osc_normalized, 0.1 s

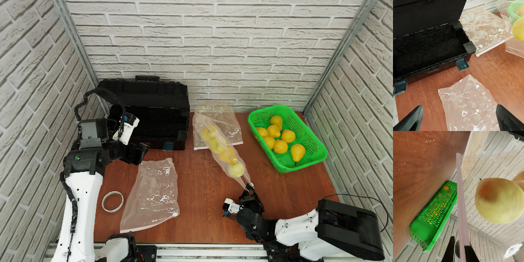R 230 -156 105, 98 -10 -15, 18 51 84, 10. L 298 272 302, 68 -32 -66, -43 -90 0, 87. Camera -120 64 895, 63 0 -78, 0 -100 1

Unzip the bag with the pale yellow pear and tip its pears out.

[0.003, 0.002, 0.017, -0.026, -0.008, 0.018, 1.00, 0.000, 0.000, 0.000, 0.000, 0.000, 0.000, -0.92]
